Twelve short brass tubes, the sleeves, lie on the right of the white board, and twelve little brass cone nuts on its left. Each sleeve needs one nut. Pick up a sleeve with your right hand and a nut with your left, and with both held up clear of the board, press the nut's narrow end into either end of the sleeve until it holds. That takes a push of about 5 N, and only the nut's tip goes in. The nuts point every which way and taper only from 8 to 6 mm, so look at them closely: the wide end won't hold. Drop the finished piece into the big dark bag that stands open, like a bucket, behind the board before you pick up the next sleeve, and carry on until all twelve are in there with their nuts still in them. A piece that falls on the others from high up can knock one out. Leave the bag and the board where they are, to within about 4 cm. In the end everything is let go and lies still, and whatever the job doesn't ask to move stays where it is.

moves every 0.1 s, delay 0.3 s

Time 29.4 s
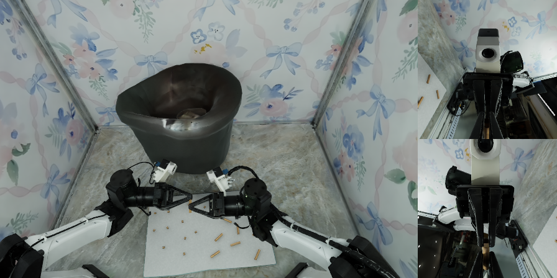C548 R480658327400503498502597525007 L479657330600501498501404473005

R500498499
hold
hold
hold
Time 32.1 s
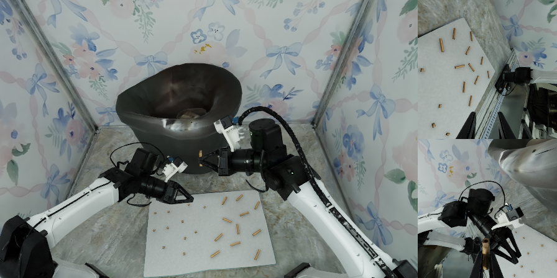C548 R490623346410534527544568559007 L478674337584554491546423457024

R498497525507506484494 L504527507502502519500
R498498528507507483494 L502528508502502520500
R497499526506505485494 L502525508502502518500
R497500530507506485494 L501526508502503519500
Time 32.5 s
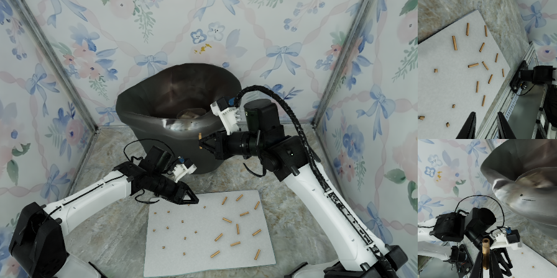C548 R490615353417541538556555562007 L480681339573568492557433452024

R497503533508507484494 L499527508501502520500
R495502532508507485494 L500525508501502519500
R494505537508507487494 L499527507501502519500
R494508540508508487494 L497527506501502520500
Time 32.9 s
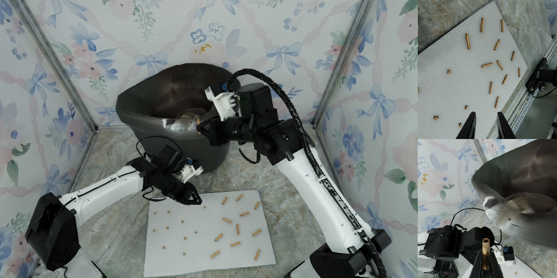C548 R489609362425545548565541564007 L482687341561579493565445448024

R492508542508508489494 L497526507501502520500
R489512544509508490494 L496527507501502520500
R488515545509507492494 L495528506501503521500
R487514545510507494494 L494528505501502521500
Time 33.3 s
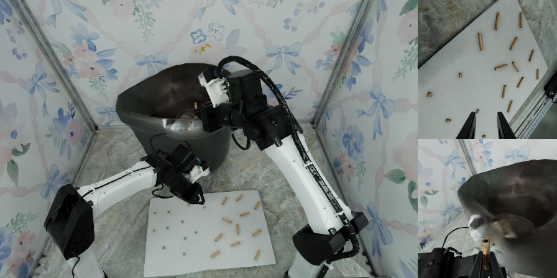C548 R487604372433545560574527562007 L483693344547588495572458444024

R485514547510506495494 L494529505501502521500
R483515547510506496494 L493531504501502522500
R483515545509505497494 L492530504501502521500
R482521544507505497494 L491533503501502521500
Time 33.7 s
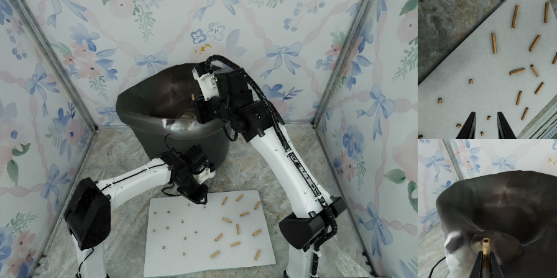C548 R484608385441544568580516558007 L484699348532595497576473440024

R481524542506504497494 L490534501501502522500
R481526539505503497494 L490534501501502521500
R481531537503503496494 L490525499500501516500
R481533535501502496494 L489516498499500511500
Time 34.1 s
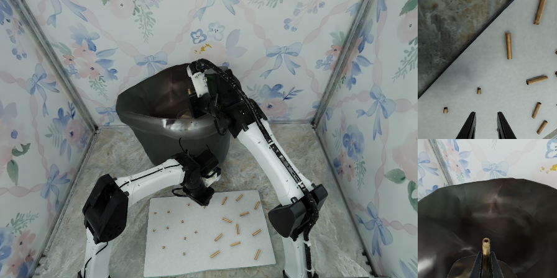C548 R480612397447540575583510554007 L485706350516599500577488437024

R482533532501502496494 L490508498499499508500
R485528523500501497494 L492506498498499506500
R487528517499500497494 L493506497498499505500
R488523514 L494506496497499505500
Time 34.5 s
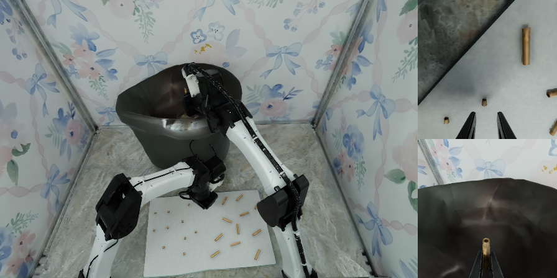C548 R476620407450539577585506552007 L484712350505600502576498435024

R488521514499499498494 L494507496497499505500
R488523514 L495506497498499504500
R489525513497500497494 L497504497
R491529510496500497494 L499501498
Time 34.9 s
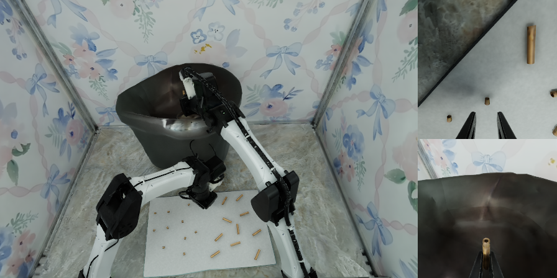C548 R474625412452540578586505551007 L483713351503600502576499435024

R491528509496500497494
R492528507495499496494
R491530508495499496494
R491531508495499496494
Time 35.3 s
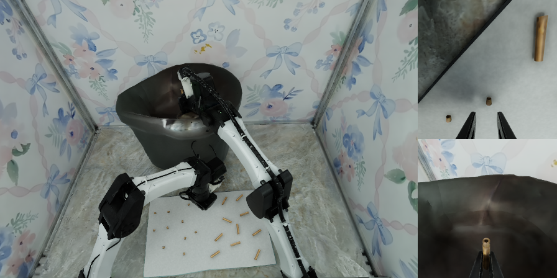C548 R472626415452539578586504551007 L482714350500600501576501435024

R493530505495499496494
R494525504496499497494
R494522503496499497494
R494522503496499497494
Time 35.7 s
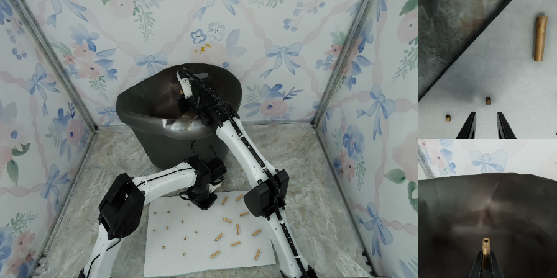C548 R471628417452540578586504551007 L482714350500600501577501436024

R495521503496499497494
R495522503496500497494
R495521502496500497494
R496515501497500498494
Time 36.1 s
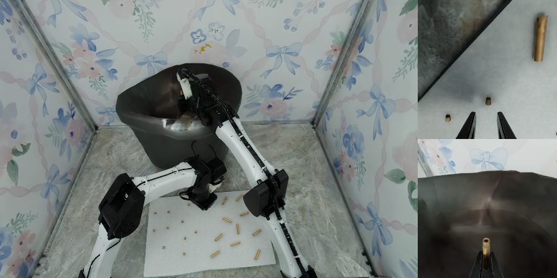C548 R471629417452540578586504551007 L482714350500600501577501436024

R497508500
R498503499
hold
R500496499
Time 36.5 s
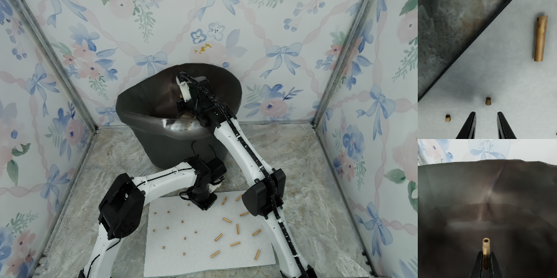C548 R470634418453544576586504551007 L482714350500600501577501436024

R500496500
R501496500
R500496500
R500496500
R500496500
R500496500
R500497500
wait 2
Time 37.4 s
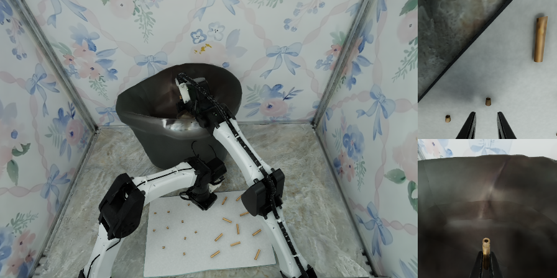C548 R469635418453544576586504551007 L483714350500600501577501436024

hold
R500501500500500500519
R500501500500500500519
R500501500500500500515
hold
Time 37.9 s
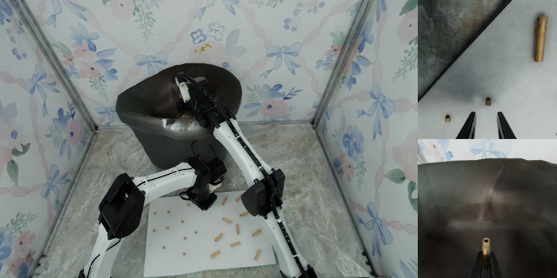C548 R470634418453544577586504551008 L482714350500600501577501436024

hold
hold
R506485491502500501500
R511472483503500502500
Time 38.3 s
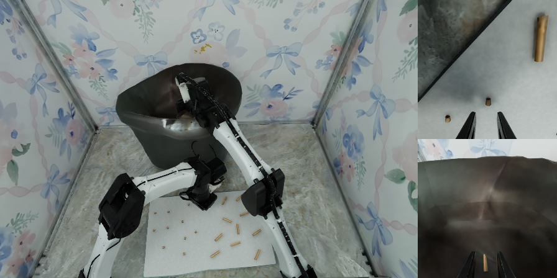C548 R469635418453544576586504551024 L482714350500600501577501436024

R516458475505500503500
R513450479507500505500
R516445477508500505500
R517450475507500504500
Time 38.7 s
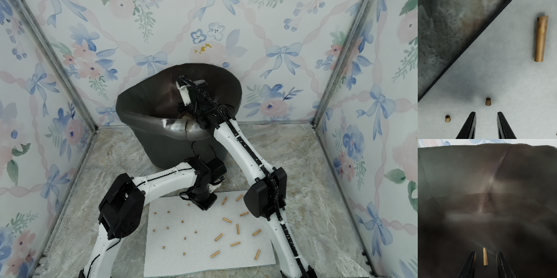C548 R471637416454547575586504551024 L482714350500600501577501436024

R520459471504500502500
R516466477503500502500
R519467475
R522472471500501500500
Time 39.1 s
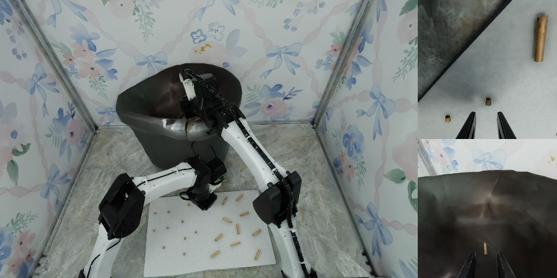C548 R475624409452541578586504551024 L482714350500600501577501436024

R526475467
R530474463497502498500
R533478461496502498500
R535484461494502497500
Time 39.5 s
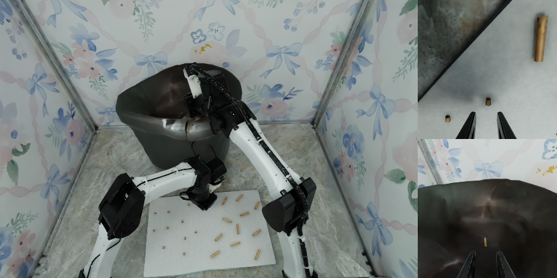C548 R479616402452539579586504551024 L482714350500600501577501436024

R536496462491503496500
R536503462489504495500
R538509463488505494500
R539516464486507495500
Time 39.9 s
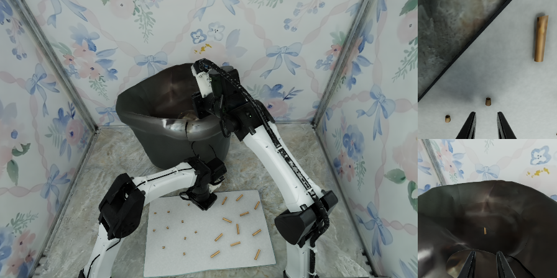C548 R487607391452540578586504551024 L482714350500600501577501436024

R539521465485508496500
R539524466484509497500
R537528469484511497500
R536532471484512498500
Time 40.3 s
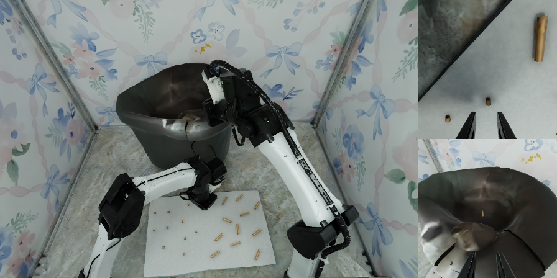C548 R495608380457549575588504548024 L482714350500600501577501436024

R534535472484513499500
R533536474484514499500
R531536476485514500500
R530535478485515501500
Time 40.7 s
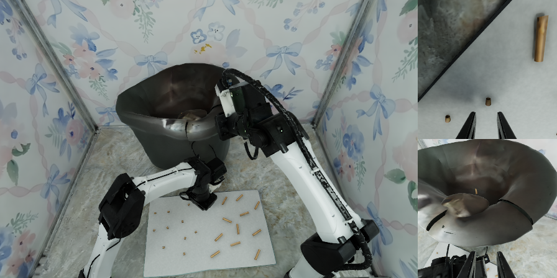C548 R504616371464561571591507540024 L482714350500600501577501436024

R529538479485515501500
R528537481485516501500
R527538481485516501500
R526538482485516501500
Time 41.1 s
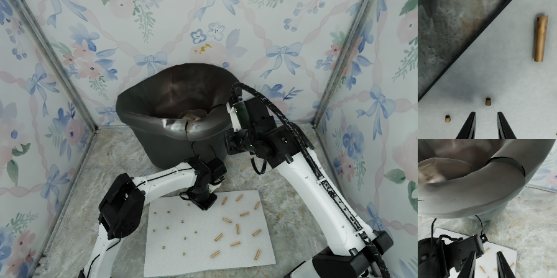C548 R511628365473572564595511528024 L482714350500600501577501436024

R526539482485516501500
R525537482486516501500
R525538483486516501500
R524538483486516501500
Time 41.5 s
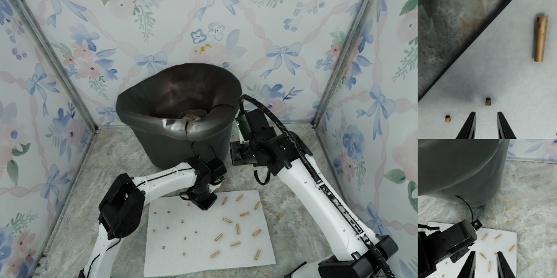C548 R517641361480580556598515513024 L482714350500600501577501436024

R523537484486516501500
R521538485486516501500 L500503500
R521538485486516501500 L501506499
R519537486486515502500 L501508499
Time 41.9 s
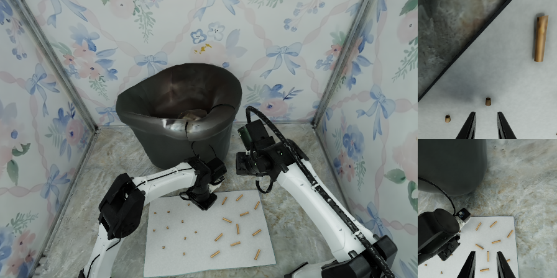C548 R523654357488588546599515497024 L482714350500600501577501436024

R517538489486515502500 L501510499
R515540492486515503500 L502511500
R513541493486514502500 L501511501
R512544495484514502500 L502509501
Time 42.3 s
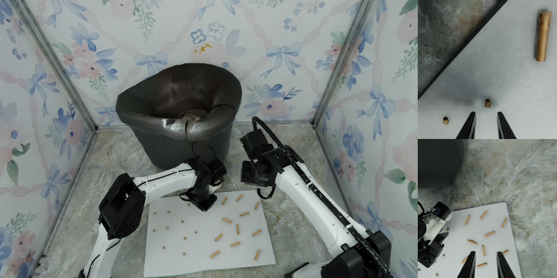C548 R529667354494593535597514481024 L482715349500600501577501436024

R511545496484515502500 L501507501
R510541497484514502500 L500506501
R510543495484514502500 L500506500
R509543495484514502500 L500506500
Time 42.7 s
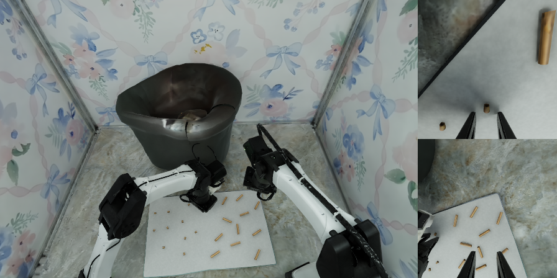C548 R533679353497597524594511467024 L483717349500600501577501436024

R509543494485514501500 L500506500
R507531494488511501500 L499506500
R505525493490509501500 L499505500
R504521493492507501500 L500503500
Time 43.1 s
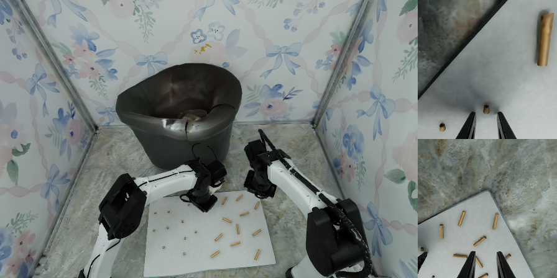C548 R536693355498599512589507455024 L483717349501600502577501436024

R505523492492506501500
R505523490491506500500
R505520491492505500500
R505516491493505500500
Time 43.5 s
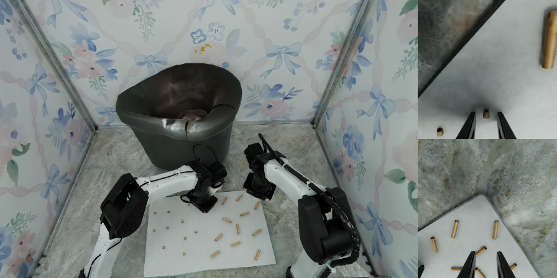C548 R536700356497600507585506448024 L483718349500600501577501436024

R505515491493504500500
R505514490492504500500
R505515490492504500500
R506514489492504500500
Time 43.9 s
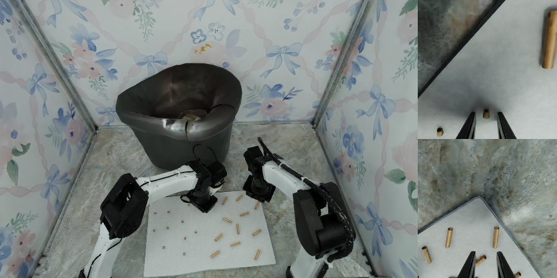C548 R536705356497600505584505446024 L483718349500600501577501436024

R506511488492503499500
R506508489493503499500
R505506488493503499500
R505505488493503499500
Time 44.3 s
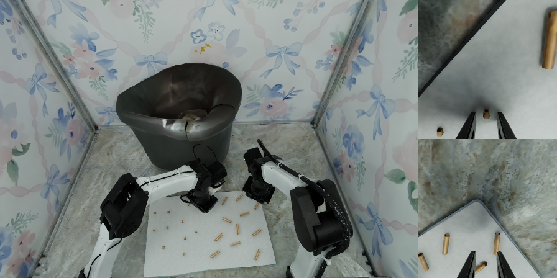C548 R536708356497600504583505445024 L483718349500600501577501436024

R506506488493502499500
R506505488493502499500
R505505488493502499500
R504503490495501499500
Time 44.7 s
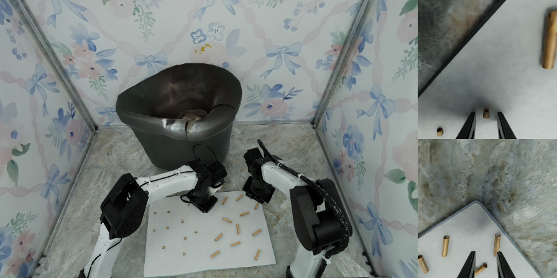C548 R536709356497600503583505444024 L483718349500600501577501436024

R502501493496501500500
R501500496
hold
hold
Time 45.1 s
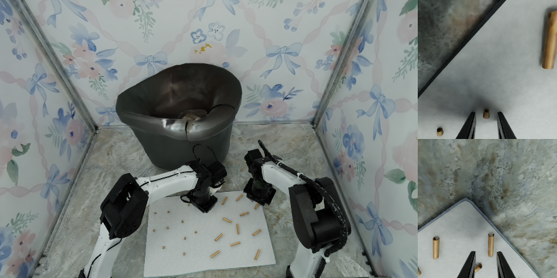C548 R537710354497600499582501443024 L483718349500600501577501436024

hold
hold
hold
hold
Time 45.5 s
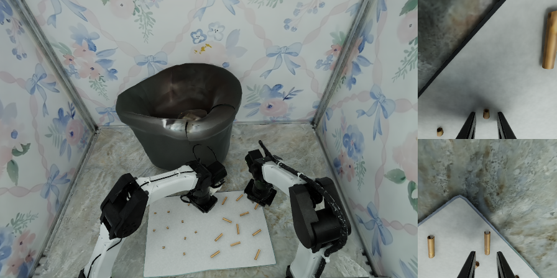C548 R538710353497600497582500442024 L483718349500600501577501436024

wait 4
R500503501
R500506501
R500508501
R501511500
R501512499
R501512499
R501508500
R501505500
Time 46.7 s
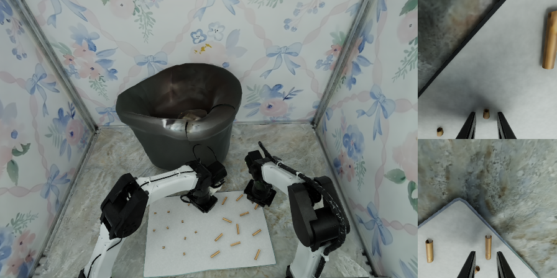C548 R538712353497600497582500442024 L483718349500600501577501436024

R501503500
R501503499
R501503499
R501503499
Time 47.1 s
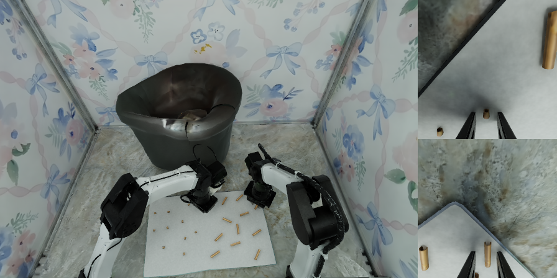C548 R538714353497600497581501442024 L483718349500600501577501436024

R500502499
hold
hold
hold
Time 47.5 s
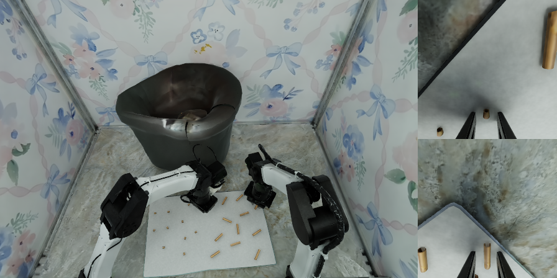C548 R538714353497600497581501442024 L483718349500600501577501436024

hold
R500500500500499500475 L500500500500501500482
R500500499500499500475 L500500500500501500482
R500500500500499500492 L498500501500500500491
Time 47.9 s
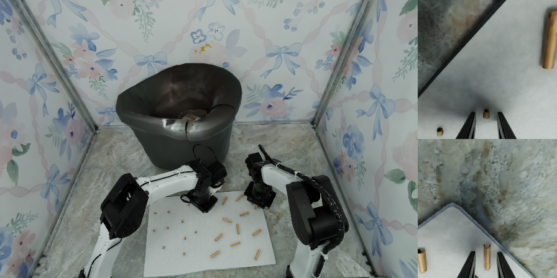C548 R538715353497600497581501442024 L483718349500600501577501436024

R500500500500499500494 L497500501
R500499500500499500494 L497500501
R500499500500500500494 L497500500
R495481498503497506494 L496481497498499493500
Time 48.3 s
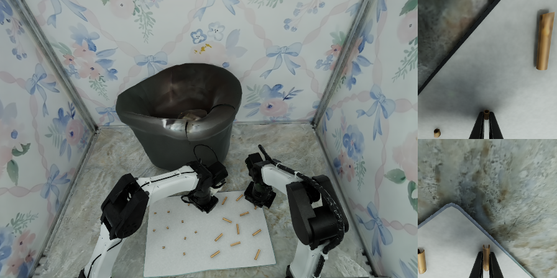C548 R538715353497600497581501442006 L484718349500600501576500435005

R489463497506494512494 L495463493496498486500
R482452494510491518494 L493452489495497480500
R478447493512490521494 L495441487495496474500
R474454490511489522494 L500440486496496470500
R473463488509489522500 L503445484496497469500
